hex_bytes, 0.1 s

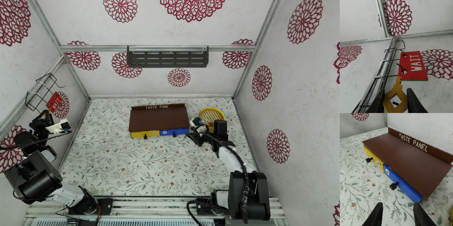R 102 721 468, -72 40 56, 61 -1 79, 41. L -620 605 501, -14 -15 98, -16 98 13, 31. Camera 894, -1 77 64, 100 1 0

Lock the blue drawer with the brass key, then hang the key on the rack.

8008008008008008008C3805803807800800800CCE
